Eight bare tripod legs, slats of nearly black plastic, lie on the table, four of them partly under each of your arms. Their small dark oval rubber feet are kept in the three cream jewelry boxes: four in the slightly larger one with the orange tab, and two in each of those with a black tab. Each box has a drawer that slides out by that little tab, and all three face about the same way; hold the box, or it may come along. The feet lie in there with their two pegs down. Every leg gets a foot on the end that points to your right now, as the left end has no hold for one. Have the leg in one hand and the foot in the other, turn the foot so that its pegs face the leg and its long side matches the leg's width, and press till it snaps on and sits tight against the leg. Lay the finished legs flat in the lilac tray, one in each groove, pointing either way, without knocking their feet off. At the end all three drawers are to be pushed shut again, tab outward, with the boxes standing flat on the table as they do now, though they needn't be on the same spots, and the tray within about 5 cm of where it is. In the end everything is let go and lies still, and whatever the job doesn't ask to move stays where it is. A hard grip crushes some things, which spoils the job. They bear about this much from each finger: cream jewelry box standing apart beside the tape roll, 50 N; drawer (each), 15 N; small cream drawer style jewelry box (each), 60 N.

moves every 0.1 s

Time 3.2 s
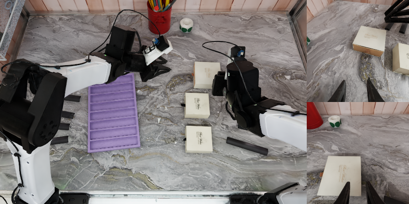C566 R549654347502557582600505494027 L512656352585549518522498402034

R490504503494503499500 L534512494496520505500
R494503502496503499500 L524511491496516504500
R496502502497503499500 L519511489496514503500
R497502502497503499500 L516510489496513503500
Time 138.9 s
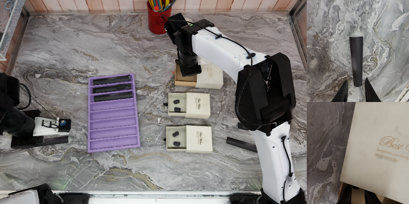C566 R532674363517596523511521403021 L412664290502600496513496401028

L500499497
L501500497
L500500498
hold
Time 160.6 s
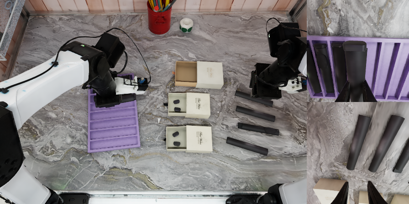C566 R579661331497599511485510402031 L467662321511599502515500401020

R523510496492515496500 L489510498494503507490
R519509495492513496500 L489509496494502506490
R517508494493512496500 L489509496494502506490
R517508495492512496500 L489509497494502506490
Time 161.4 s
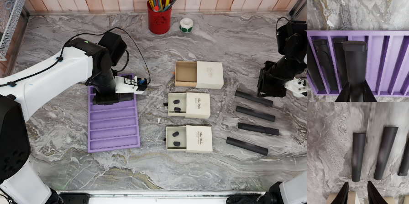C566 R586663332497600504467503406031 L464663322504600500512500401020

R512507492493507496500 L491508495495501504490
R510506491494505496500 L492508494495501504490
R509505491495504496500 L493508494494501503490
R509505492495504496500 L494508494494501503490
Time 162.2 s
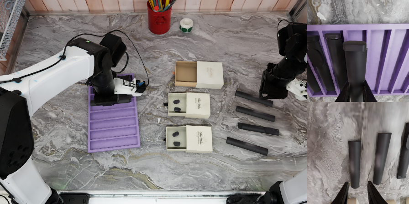C566 R589665330500600499462499408031 L462665321501600496511496401020

R502501499
hold
hold
hold
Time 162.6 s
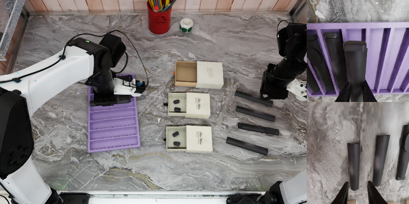C566 R590666329501600498461499408031 L462665321501600496511496401020

hold
R498507502501500500511 L502502500
R497516504501499500511 L503504500
R497523505502499500506 L503506500
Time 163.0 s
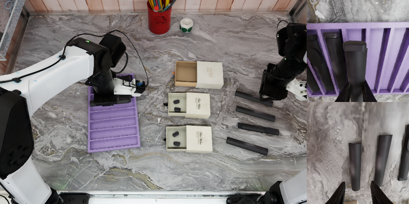C566 R590667330501600499461499408042 L462665321501600496511496401020

R496527504 L504507500
R497521503 L504507500
R497517504 L504508500
R497515503 L503509499
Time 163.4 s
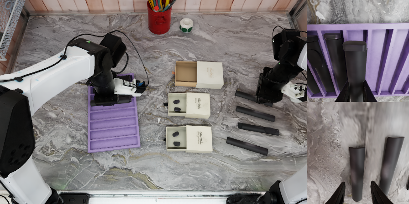C566 R590672331501600499461500408042 L462666322501600496511496401020

R497514501 L503509499
R496512500 L503509498
R497510500 L502510497
R497509499 L502511496
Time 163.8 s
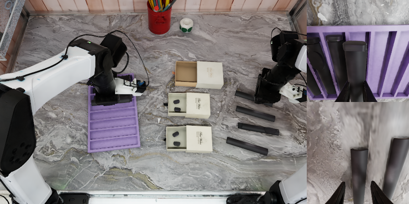C566 R590674332501600500461500408042 L462667322501600497511497401020

R496508498 L502511496
R496508497 L502511496
R496508497 L501511496
R496510497 L501511496
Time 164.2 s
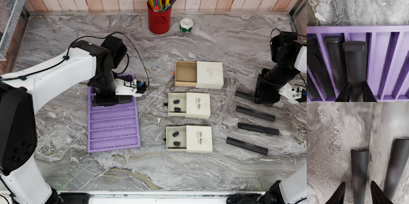C566 R590675332501600500461501408042 L462668322501600497511496401020

R496511497 L501512496
R496509497 L502510496
R496507497 L501509496
R496506498 L501507496
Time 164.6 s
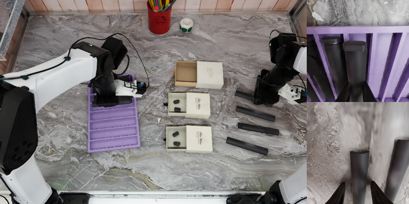C566 R590676332501600500461501408042 L462670322501600497511497401020

R496506498 L501506496
R496506497 L501506495
R497505498 L501507495
R498503499 L501505496
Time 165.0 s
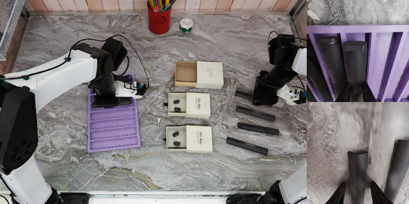C566 R589677331501600500461500408042 L462671321501600496511496401020

R498502499 L502503498
R498502499 L502501500
R498502499 L502501499
R498502499
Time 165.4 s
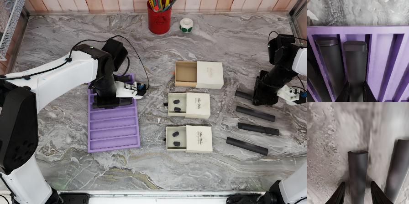C566 R589677331501600500461500408042 L462671321501600496512496401020

R498502499
R498502499
R498502499
R498502499
R498502499500500501460 L500499500500500500514
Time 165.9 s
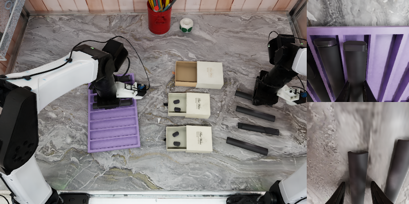C566 R589677331501600500461501408031 L462671321501600496512496401021

R498502499500500501460 L500499500500500500508
R498502499500500501480 L500498500500500500506
R498502499500499501481 L500497500
R499502499499500501481 L500486500
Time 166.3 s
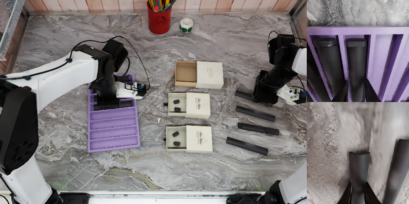C566 R589677332501600500461501408020 L462671321501600496512496401028

R499502499499500501481 L500475500
R498491499 L500472501
R498480498 L501473502
R495467496499495500490 L500476501
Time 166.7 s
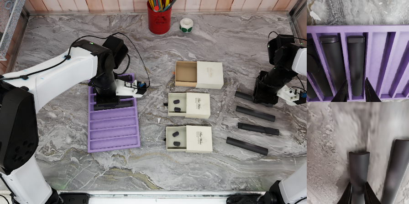C566 R589677330501600498462499408020 L462668321500600494512494401028

R492455495501491498490 L500477500
R490453496503484496490 L501475503503500499500
R491457494503478494490 L502474505503500498500
R492464492502474492490 L502475507504500498500
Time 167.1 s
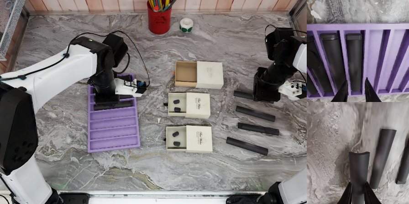C566 R584668329503600499475500403020 L462666321500600493512493401028

R492468490501472491490 L503477508504500498500
R492468490501471491490 L502481509503501499500
R491468488502471491490 L502484510503501499500
R492471487502471491490 L502487511
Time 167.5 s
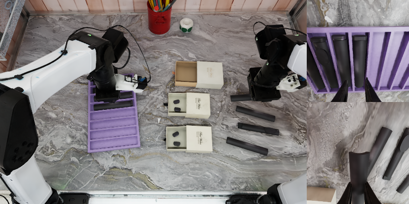C566 R578661327510599502503501400020 L463662323501600495512495401028

R491475485502471491490 L501492510
R493479486503471491490 L501495510
R494481488504472491490 L501497510
R494482490506472491490 L500497510
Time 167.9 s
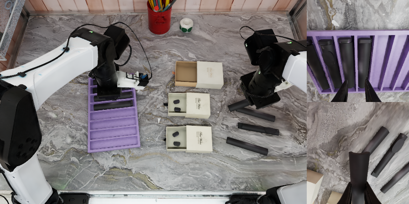C566 R573658322516599506531501405020 L464662325501600496512495401028

R493482494508471492490 L500497511
R492483495509471493490 L500496511
R491483497509471493490 L501496511
R491484498510471493490 L500496511
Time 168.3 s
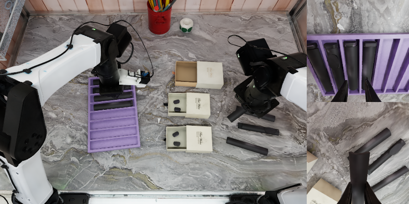C566 R567656318519597515556501417020 L465663328501600496512496401028

R490485498510471493490 L500497511
R489485499510471493490 L499497511
R488484500511472494490 L499497511
R488484500511472494490 L498496512
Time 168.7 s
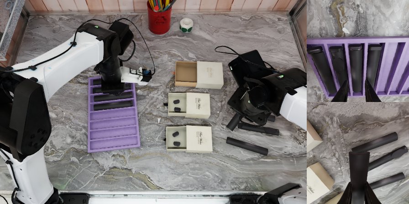C566 R562655314519595524575502434020 L466663330501600496511495401028

R488485499511472494490 L498496512
R487485500511472495490 L497497512
R486485500512471497490 L497497511
R486485500513472499490 L497497511
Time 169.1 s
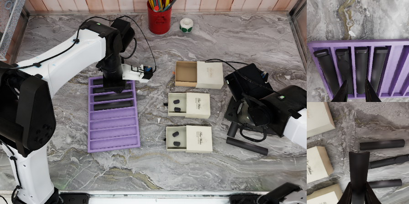C566 R556654310514593535592501461020 L467664333501600496511496401028

R485485500513471500490 L497497512
R482485501513471501490 L497497512
R479485500513470502490 L497497512
R477486499513470503490 L496497511
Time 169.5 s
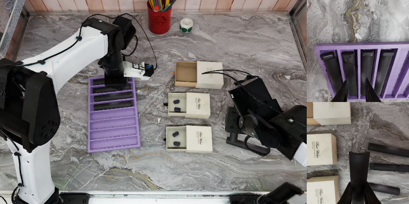C566 R552653306504589545599502487020 L468665335501600496511496401028

R476485499513470504490 L496497511
R475485499513470504490 L496497511
R475485499512469504490 L497497511
R475485498512469505490 L497497511
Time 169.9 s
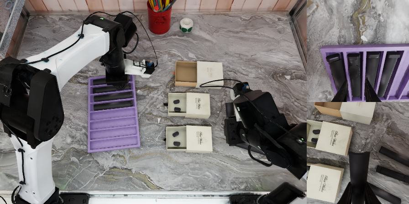C566 R547652302490586550599503514020 L469665338501600496511496401028

R475484498513468505490 L497497511
R474484497513468506490 L497498512
R474484497513468506490 L496498512
R472484496512468508490 L496498511
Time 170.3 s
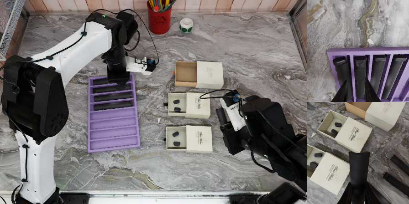C566 R541652297474582550591503542020 L469666341501600496511496401028

R472483495512468509490 L496498510
R472483495512468510490 L496497511
R471482494512468511490 L496497511
R476482498511476510490 L495497508
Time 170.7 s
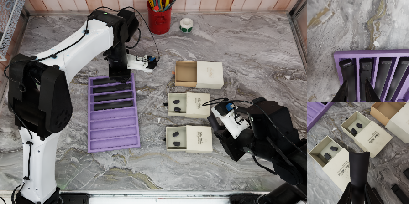C566 R536652292458579544577505564020 L470666343501600496511496401028

R477482498510477510490 L495497507
R479482498510478510490 L495497507
R480482498510479510490 L496497508
R483483499509483509490 L495497507
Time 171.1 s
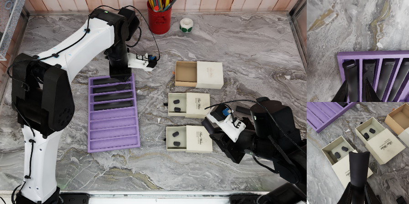C566 R532651289447575539564506576020 L470666344501600496511496401028

R483483499509484508490 L495497506
R484484499509484508490 L495497507
R484485499509483509490 L495498507
R484485498509483509490 L495498507
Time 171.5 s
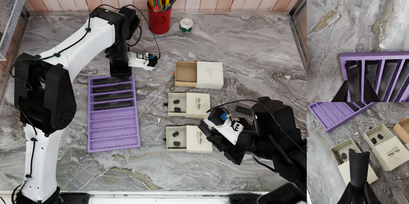C566 R530651287440572534554505584020 L471667346501600496511496401028

R486485500508487508490 L495498506
R488483501507490507490 L495497505
R491483503507493507490 L495496504
R492484504506495506490 L494496504
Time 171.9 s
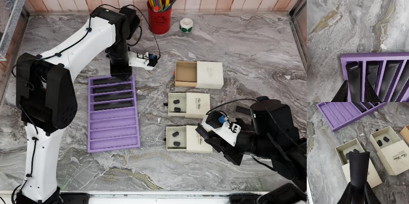C566 R529651285437572530548506588020 L471667346501600496511496401028

R493484505506496506490 L494496504
R493484505506497506490 L495496504
R494485505506497505490 L495497503
R495487504505498504490 L497499501
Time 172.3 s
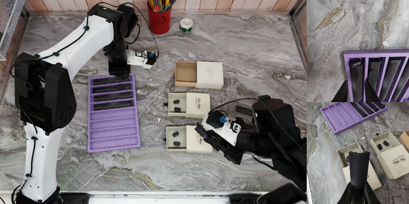C566 R527649286434569530545505589020 L470666347501600496511496401028

R497490504503499503490
R499493503
R499495503
R499497502
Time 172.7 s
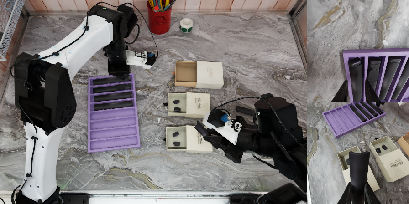C566 R527647287432566531545504589020 L469666347501600496511496401028

hold
hold
hold
hold
L500502501500499500487
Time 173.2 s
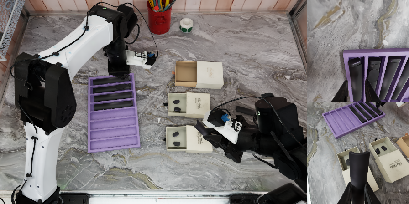C566 R527647287432566531545504589020 L469666347501600496511496401025

L499504501500499500487
L499507501500499500493
L499510501
L499511501
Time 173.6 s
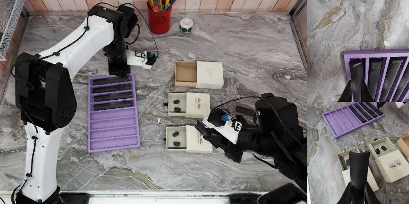C566 R527647287432566532545504589020 L469666347501600496511496401015

L499513500
L498512499
L498510499
L499508497
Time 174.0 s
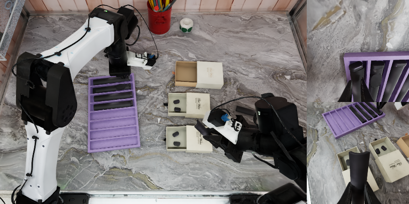C566 R527647287432566532545504589020 L469668347501600496511496401015

L501507495
L501507494
L502505494
L502504496
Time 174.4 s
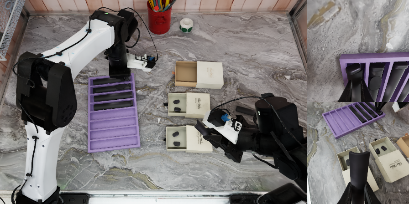C566 R527647287432566532545504589020 L469670346500600495511495401015

L502505497
L502505498
L502507497
L501508496
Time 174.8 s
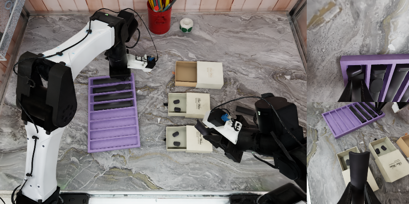C566 R527647287432566532545504589020 L469671347501600496511496401015

L501510496
L501509496
L502509496
L501509495
L501509495
L501509495
L501509495
L501509494
L501509495
L500506495
L500503495
L501502494
L502500494
L502500492
L501500490
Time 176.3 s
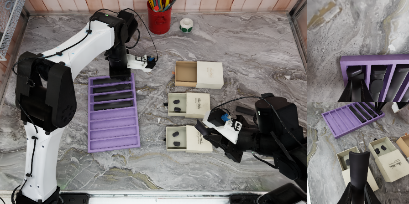C566 R527647287432566532545504589020 L469671347501600496511496401015

L501500490
L500500491
L501500491
L501500491
L500500491
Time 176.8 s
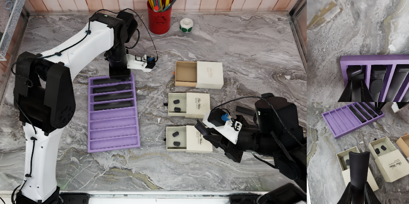C566 R527647287432566532545504589020 L469671347501600497511497401015

L500501491
L500501491
L500501492
L500501492
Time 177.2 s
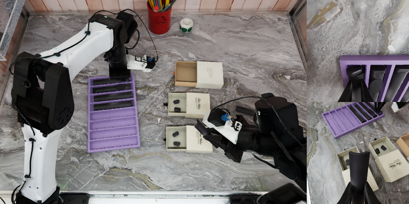C566 R527647287432566532545504589020 L469671346502600498512498401015

L500501492
L500501493
L500501494
L500501495
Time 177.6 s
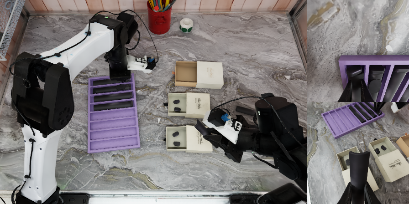C566 R527647287432566532545504589020 L469671346501600498512498401015

L499501496
L499501496
L499501497
L499501497
L499501497
L499501498
L500501498
L500504498
L500507499
L500507499
L500509499
L500512500
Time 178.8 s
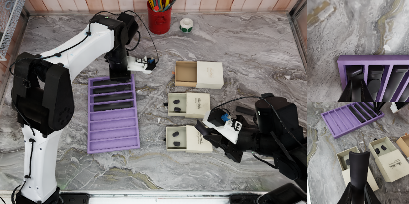C566 R527647287432566532545504589020 L469671345501600497512497401015

L500512500
L500514500
L500516500
L500516500
